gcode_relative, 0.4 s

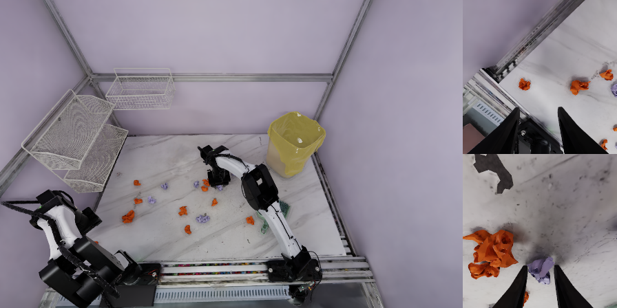R 380 -15 18, 0 1 -100, 16 -99 -1, 37. L 141 470 120, 13 15 -98, 74 -67 0, 52. Camera -130 -48 897, 63 -3 -78, -3 -100 2

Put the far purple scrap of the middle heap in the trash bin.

T1 G91 G1 X0.6 Y-0.2 Z0.2 A-0.1 B0.1 C0.0 S25.6
T2 G91 G1 X0.0 Y0.0 Z0.0 A0.0 B0.0 C0.0 S52.1
